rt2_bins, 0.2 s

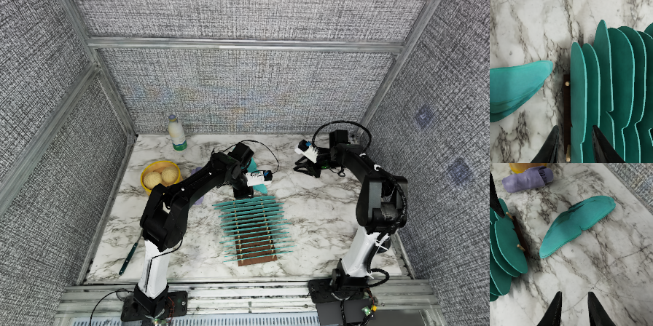R 429 -229 139, 33 71 -62, 90 -43 -1, 26. L 345 -29 100, 7 -42 -90, -100 -6 -4, 32. Camera -123 50 896, 61 -7 -79, -8 -100 3

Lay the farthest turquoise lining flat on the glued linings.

0 128 128 128 128 128 128 182 128 128 128 129 128 127 171
